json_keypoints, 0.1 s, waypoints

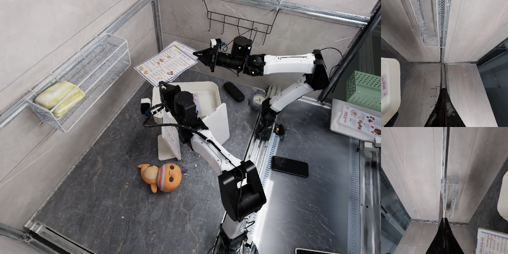R 375 -237 381, 99 15 4, 5 -4 -100, 1. L 420 -20 381, 80 -60 5, -2 6 100, 0. Camera 75 510 955, 24 -55 -80, -92 -40 0
{"right": {"points": [256.9, -255.4, 375.6, 375.0, -236.9, 391.0, 376.0, -237.7, 370.5]}, "left": {"points": [323.8, 52.1, 375.3, 419.5, -19.2, 391.5, 419.8, -20.5, 371.2]}}

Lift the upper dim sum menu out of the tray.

{"right": {"points": [257.5, -254.5, 374.1, 375.9, -237.3, 388.0, 376.7, -238.2, 368.1]}, "left": {"points": [324.7, 50.7, 373.2, 420.9, -20.2, 387.9, 421.2, -21.1, 367.9]}}
